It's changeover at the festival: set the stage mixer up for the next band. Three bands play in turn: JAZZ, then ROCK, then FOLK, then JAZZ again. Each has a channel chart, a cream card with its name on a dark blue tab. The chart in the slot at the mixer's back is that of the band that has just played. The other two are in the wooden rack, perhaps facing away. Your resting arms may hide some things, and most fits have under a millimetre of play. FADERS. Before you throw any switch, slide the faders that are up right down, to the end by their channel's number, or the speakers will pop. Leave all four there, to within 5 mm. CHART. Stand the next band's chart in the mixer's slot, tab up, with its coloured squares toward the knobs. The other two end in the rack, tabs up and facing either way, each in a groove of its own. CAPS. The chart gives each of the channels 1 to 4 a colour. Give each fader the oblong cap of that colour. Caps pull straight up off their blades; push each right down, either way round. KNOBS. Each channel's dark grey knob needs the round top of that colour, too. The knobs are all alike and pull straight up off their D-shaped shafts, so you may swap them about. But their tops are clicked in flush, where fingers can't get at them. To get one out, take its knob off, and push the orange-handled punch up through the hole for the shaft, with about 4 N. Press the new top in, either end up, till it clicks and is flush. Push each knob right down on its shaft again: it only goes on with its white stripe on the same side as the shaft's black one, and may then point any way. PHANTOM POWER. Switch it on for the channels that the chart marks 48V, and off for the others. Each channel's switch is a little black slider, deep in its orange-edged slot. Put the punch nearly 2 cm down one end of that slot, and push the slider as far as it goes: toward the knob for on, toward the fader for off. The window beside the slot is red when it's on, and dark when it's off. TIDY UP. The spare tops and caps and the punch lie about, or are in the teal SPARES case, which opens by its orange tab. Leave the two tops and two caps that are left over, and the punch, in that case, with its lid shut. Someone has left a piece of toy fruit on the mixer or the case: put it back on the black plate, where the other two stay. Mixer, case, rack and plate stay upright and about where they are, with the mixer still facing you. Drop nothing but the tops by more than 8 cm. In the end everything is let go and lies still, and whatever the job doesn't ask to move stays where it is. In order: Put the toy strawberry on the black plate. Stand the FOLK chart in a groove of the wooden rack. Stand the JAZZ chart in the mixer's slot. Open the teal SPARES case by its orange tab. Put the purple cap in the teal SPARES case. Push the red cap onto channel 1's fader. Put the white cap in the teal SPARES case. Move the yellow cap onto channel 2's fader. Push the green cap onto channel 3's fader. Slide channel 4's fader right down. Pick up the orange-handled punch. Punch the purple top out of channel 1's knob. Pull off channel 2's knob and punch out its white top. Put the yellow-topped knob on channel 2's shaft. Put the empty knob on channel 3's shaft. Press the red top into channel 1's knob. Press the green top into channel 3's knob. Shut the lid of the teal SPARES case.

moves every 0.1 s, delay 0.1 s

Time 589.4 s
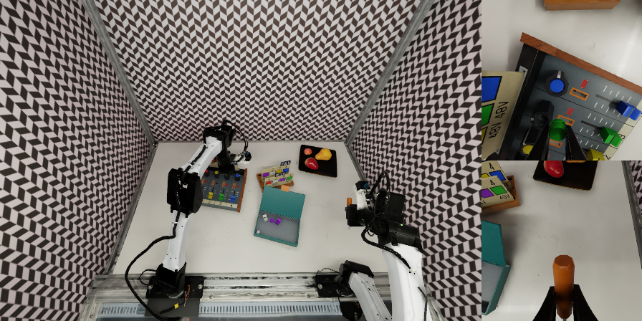C550 R599674339501576565600499500015 L484695396518598506527501404016

L490510510500492501490
L495506507501495501490
L497503506502498501490
L497502505
L497501504
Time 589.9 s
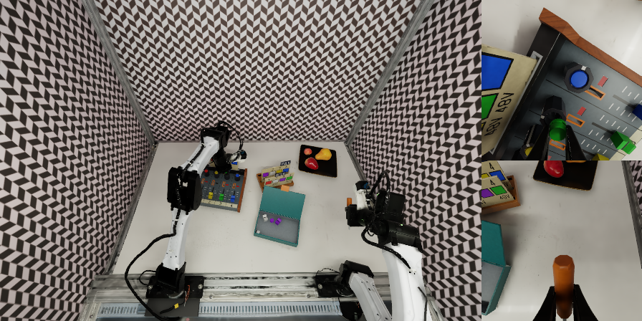C550 R599674339501576565600499500015 L482698397518598505533499406016

L497501504
L497500504
L497500504
L498500503
L499500502
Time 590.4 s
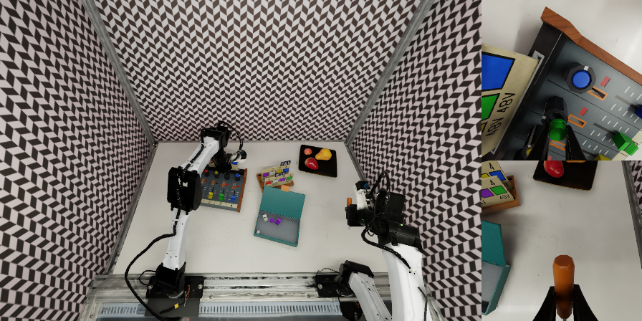C550 R599674339501576565600499500015 L481698397517598506533500406016

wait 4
L500501500
L501502501
L501503501
L501503501
L500504500499499500490
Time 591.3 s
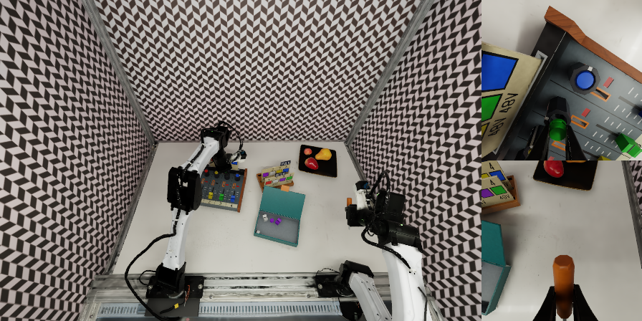C550 R599674339501576565600499500015 L481699398517598507534501406016

L500504500
L500505500
L500506500
L500505500
L500504500
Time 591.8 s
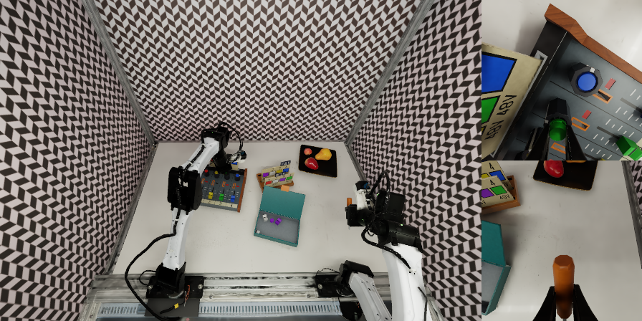C550 R599674339501576565600499500015 L481700398516598507534501406016

L500503499
L500502499
L500502499
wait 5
L500500499499500500514
L500500499499500500512
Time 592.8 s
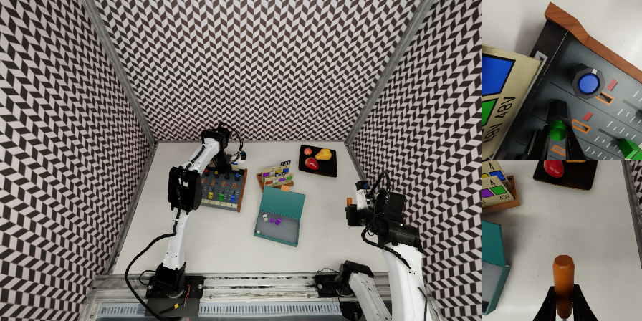C550 R599674339501576565600499500015 L481700398516598507534501406016

L501500499499500500510
L501499500
hold
hold
L500496500
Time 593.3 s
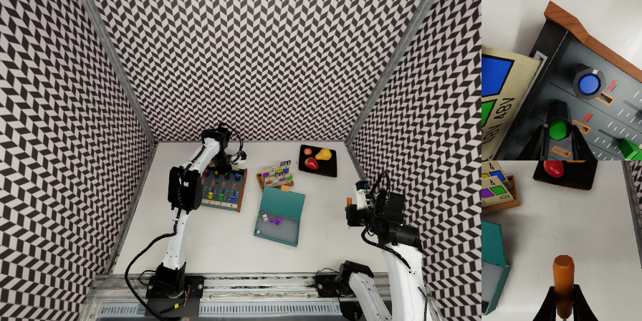C550 R599674339501576565600499500015 L481701398516598506534500406027

L500493500
L499488501501500504500
L500484501503500507500
L499485503504499511500
L499489501504499513500
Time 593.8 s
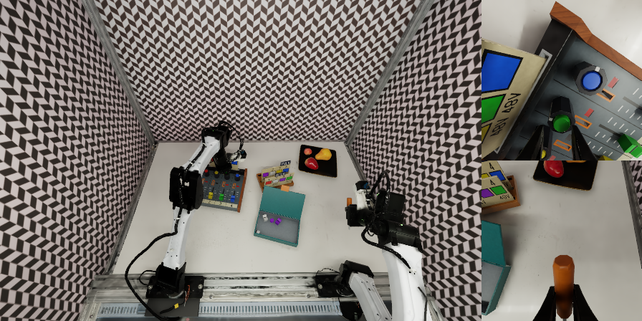C550 R599674339501576565600499500015 L481698399512599507535503406027

L500495500502499510500
L497498499501499507500
L495498500501499504500
L496496501502499503500
L497495502
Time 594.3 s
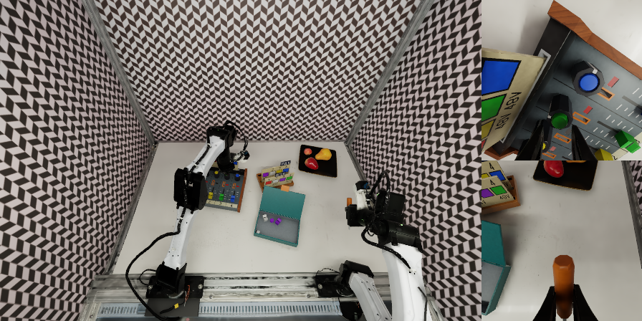C550 R599674339501576565600499500015 L481697399504600507535506406027

L497495502
L498495502
L499495502
L500495501
L500495501
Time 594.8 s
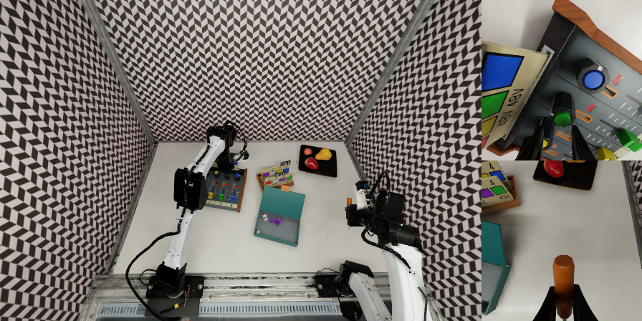C550 R599674339501576565600499500015 L480697399502600508535507407027

L501496501
L501495501
L501496501
L501496501
L501496501
L501496501
L501496501
L500497500
L500498500
L500498500
L500498500
L500498500
L500498500
hold
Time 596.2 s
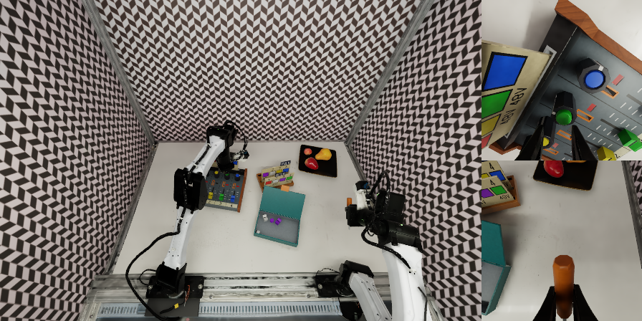C550 R599674339501576565600499500015 L481697399502600509535508407027

hold
hold
hold
L500501500499501500473
L500501500499501500473
L500501499499501500491
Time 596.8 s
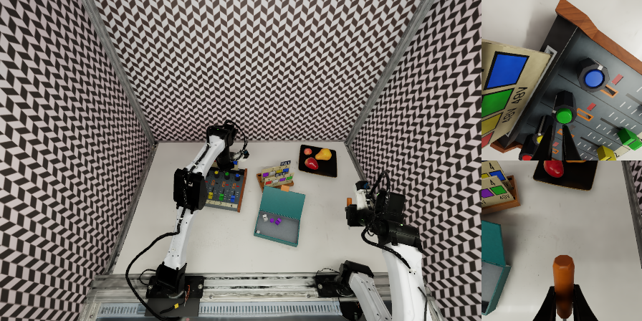C550 R599674339501576565600499500015 L481696399503599510535508407000

L501503499
L500504498
L500504499
L501507499
L502508499
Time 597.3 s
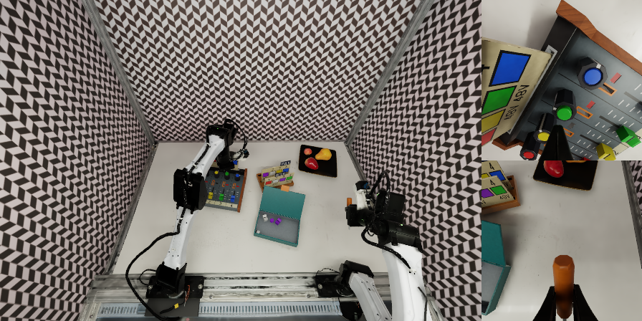C550 R599674339501576565600499500015 L481695399502600510535508407000

L502514498
L502518496
L502521495497500500500
L503515498499500500500
L503510500500500500500
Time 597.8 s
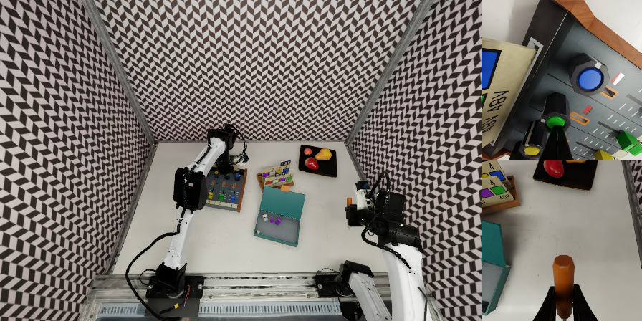C550 R599674339501576565600499500015 L480701397501600505535504406000

L503513499499500500500
L503509501500500499500
L504505502501500499500
L504497504503500499500
L505489506504500498500
L505485506504500498500
L505482506504500498500
L503488502
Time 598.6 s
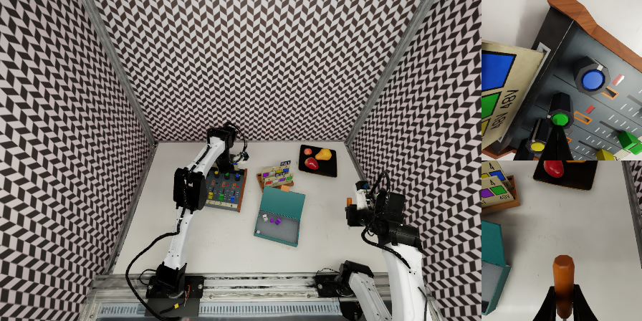C550 R599674339501576565600499500015 L481697399503600509535508407000

L502496498
L501501496
L502501497
L502501498
L502501499
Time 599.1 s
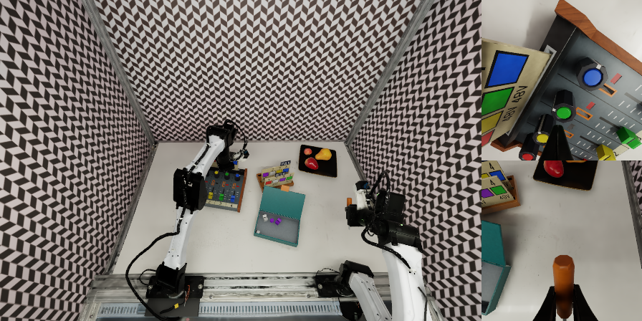C550 R599674339501576565600499500015 L481696399503600509535508407000

L502501499
L502501499
L502501499
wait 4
R498493500 L499497503503497499500
R497486501 L499493506507495497500
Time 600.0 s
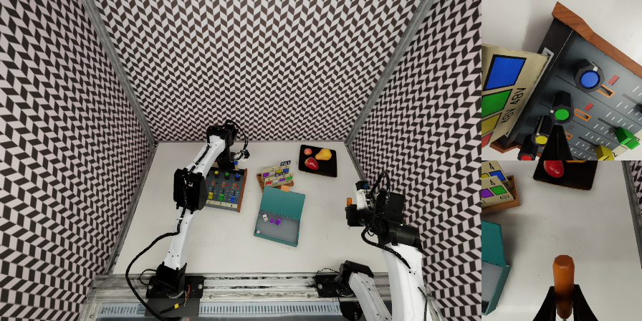C550 R599674339501576565600499500015 L481696399503600509535507407000

R491469505503503502490 L489485495509487494500
R486455509505505503490 L481472487513480491500
R466445523514500505490 L469462472516472488500
R453443534521497505490 L460460465518467487500
R435455540524493509490 L454466460518465486500
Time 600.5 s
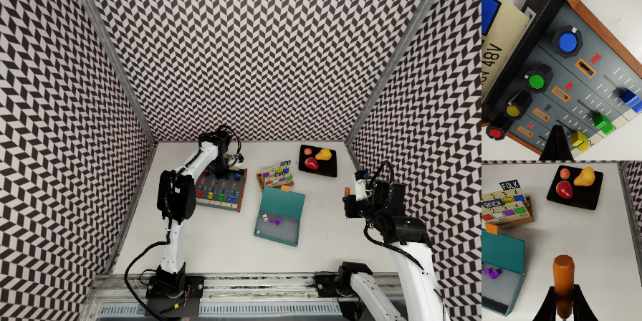C550 R587658344493568573600501509015 L472691383506599514556509417000

R428460544527493512490 L454472461518464486500
R428468546528496515490 L456476463519465486500
R429476546528497517490 L457478464520466487500
R432483544527498517490 L456478464521467487500
R433482542528498517490 L456478463521467487500
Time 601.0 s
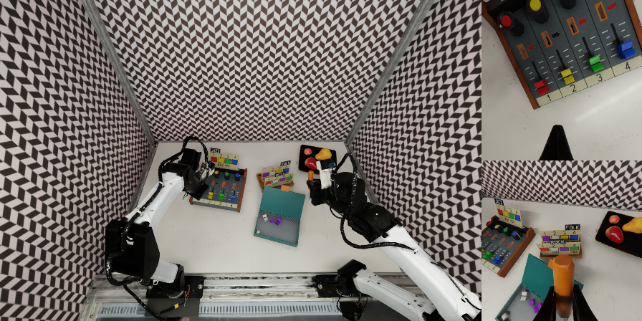C550 R555654358471547583596507529015 L452683359509593536587511451000

R433485540528497517490 L455479463521467487500
R434484537529496517490 L456481462519469488500
R435490535527496515490 L462484467517473490500
R435496532526495513490 L467488470514478491500
R435503530525493511490 L479495479508485493500
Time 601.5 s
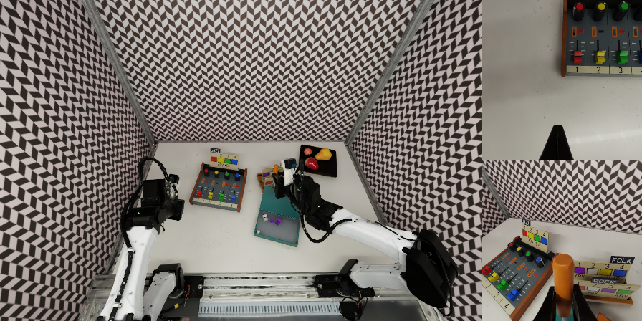C550 R526664373459526588591509540015 L435674342501579561600505492000

R436508529523493509490 L486499486505491495500
R435511529522492508490 L495500495502496497500
R432509529521491507490 L498503499
R439505524520491508490 L498502502
R447506519518491507490 L497501503
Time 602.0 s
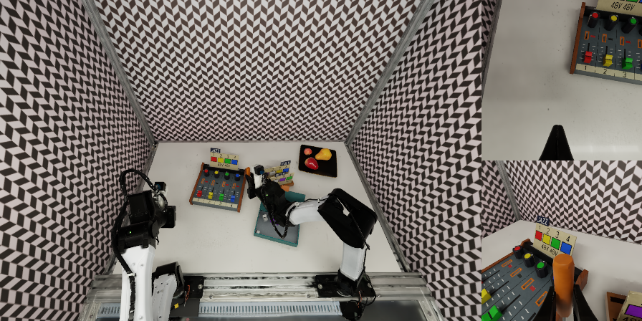C550 R502684385450513586587503550015 L432673337499577564600501500000

R462503511514493506490 L497501503
R473503505511494505490 L497501503
R484499500508496504490 L497500503
R489498498505497503490 L497499504
R492496497504498502490 L497497504
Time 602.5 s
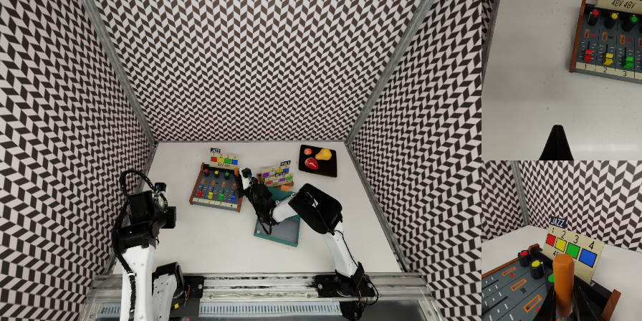C550 R493689389446504584584500554015 L432674337499577564600500501000

R493495497503498502490 L498498503
R493496497503498502490 L499499502
R493497497503498501490
R493497497502498501490
R493498497502498501490
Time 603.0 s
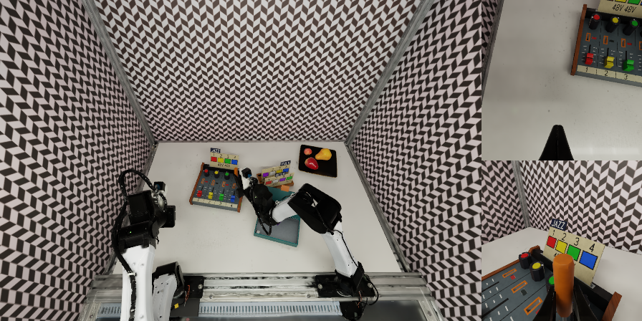C550 R493688389446502584584500554015 L431674338499576565600501501000

R494499497
R496500498
hold
hold
hold
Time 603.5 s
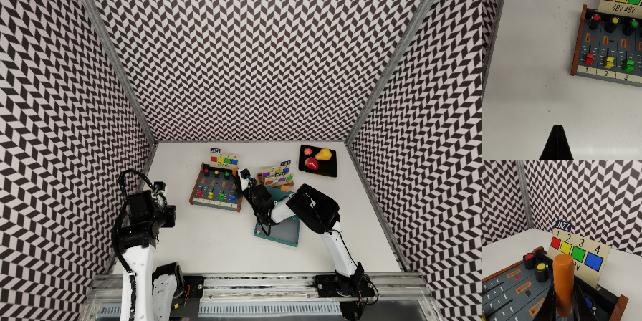C550 R491688388444500583583500556015 L431673338499576565600501501000

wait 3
R500503500
R499506501499499499490
R499507501
R499507501
R501505501
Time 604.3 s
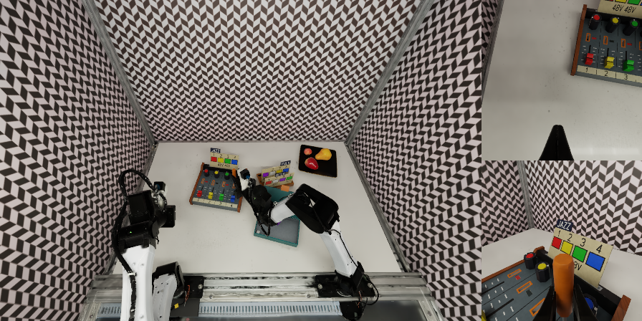C550 R491689388443501582582500557015 L431674338499576565600501501000

R501504501
R501504501
R501505501499501499490
R502506501
R502505501
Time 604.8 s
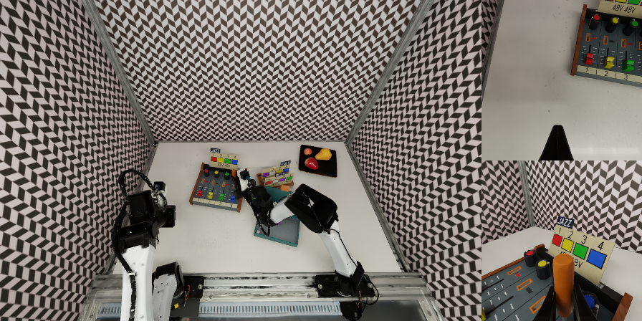C550 R491690388443501582582500557015 L431674338499576565600501501000

R502506501
R502505501
R502503501
R502501501
R502501501
